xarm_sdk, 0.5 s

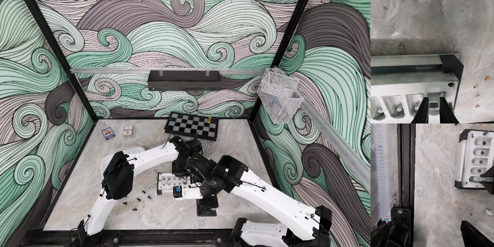R 94 -122 218, -1 25 -97, 100 7 1, 90. L 259 -69 77, -3 -9 -100, 4 -100 9, 14. Camera -123 -65 854, 69 -1 -72, 0 -100 1
right.set_servo_cartesian([93.7, -121.9, 217.6, 179.6, -14.3, 94.0])
right.set_gripper_position(840)
left.set_servo_cartesian([259.2, -68.7, 76.8, 174.9, 2.0, 2.3])
left.set_gripper_position(132)

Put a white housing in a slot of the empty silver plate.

right.set_servo_cartesian([93.6, -119.5, 217.6, 179.1, -14.6, 94.0])
right.set_gripper_position(850)
left.set_servo_cartesian([260.1, -70.9, 75.1, 180.9, -0.7, 2.4])
left.set_gripper_position(0)
